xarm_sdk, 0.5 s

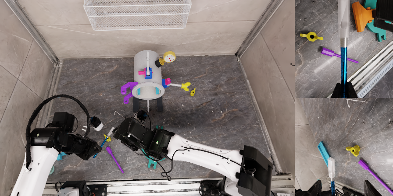R 217 135 150, 32 62 -71, -35 -62 -70, 59. L 163 226 141, 1 -47 -88, -46 -79 41, 7. Camera 33 30 838, 45 -2 -89, -4 -100 0
right.set_servo_cartesian([216.9, 134.6, 149.6, -135.4, 1.2, -28.5])
right.set_gripper_position(546)
left.set_servo_cartesian([162.5, 226.3, 140.8, 155.1, -12.9, -24.6])
left.set_gripper_position(60)

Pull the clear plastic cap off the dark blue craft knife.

right.set_servo_cartesian([220.8, 143.6, 164.4, -132.2, 0.8, -29.0])
right.set_gripper_position(542)
left.set_servo_cartesian([162.6, 226.5, 140.8, 155.1, -12.9, -24.6])
left.set_gripper_position(0)
